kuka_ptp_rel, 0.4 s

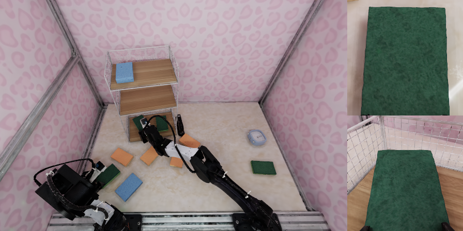R joints 51 164 134 10 18 6, 497 239 39, 79 51 -34, 54 -84 0, 58. L joints 58 91 41 -46 31 100, 182 433 21, 39 -35 -85, -65 -76 2, 55. Camera -113 57 894, 64 0 -77, -1 -100 -1

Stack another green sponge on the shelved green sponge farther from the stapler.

R: PTP_REL {A1 -0.06, A2 1.91, A3 2.81, A4 -0.81, A5 0.01, A6 0.25}
R: GRIP(17.5)
L: PTP_REL {A1 -0.07, A2 -1.15, A3 1.37, A4 -2.43, A5 0.03, A6 -0.09}
L: GRIP(14.7)
